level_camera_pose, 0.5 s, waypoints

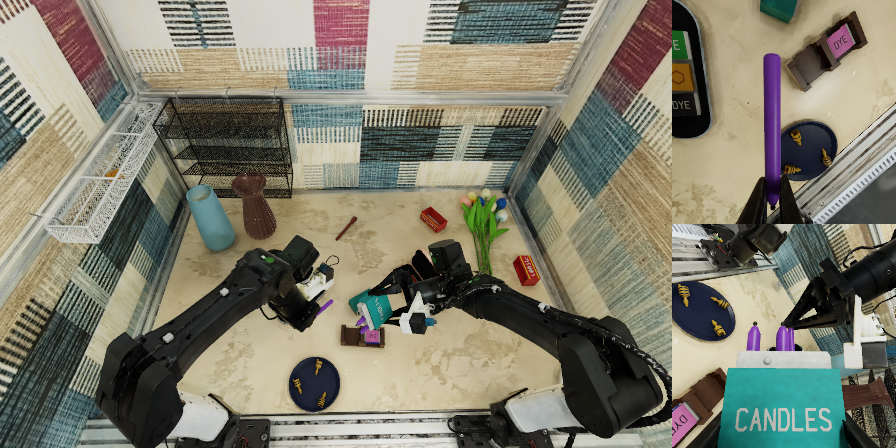R 90 703 336, -95 28 -13, -31 -79 53, 70. L -73 734 314, 24 97 1, 74 -18 -65, 9. Camera 875, -1 77 63, 100 1 0
R523676334405528487469421553070 L482684329524597501574482435009

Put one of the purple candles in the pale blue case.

R523676334405528487469421553064 L474698344504596527574515434003
